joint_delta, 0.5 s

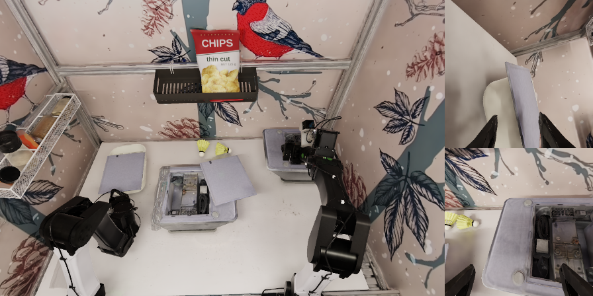R joints -15 93 75 -16 -22 -5, 476 -372 224, 82 16 -54, 10 -99 -14, 89. L joints -15 112 21 78 -48 -82, 375 331 80, 82 55 -14, 29 -19 94, 43. Camera -125 -85 900, 67 -1 -74, -3 -100 -1

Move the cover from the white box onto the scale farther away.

L534527532498541353499
